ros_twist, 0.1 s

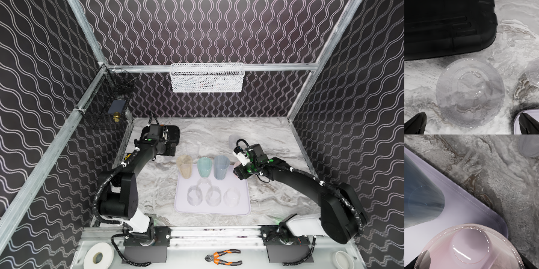R 291 -138 93, 42 30 -86, 56 -83 -1, 73. L 395 261 123, 52 -5 -86, -10 -100 0, 93. Camera -123 58 881, 63 0 -77, -1 -100 -1

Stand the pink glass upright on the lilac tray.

right_twist: {linear: {x: 0.005, y: 0.003, z: -0.037}, angular: {x: 0.00, y: 0.00, z: 0.00}}
right_gripper: {position: 0.068}
left_twist: {linear: {x: 0.049, y: -0.008, z: -0.071}, angular: {x: 0.00, y: 0.00, z: 0.00}}
left_gripper: {position: 0.094}
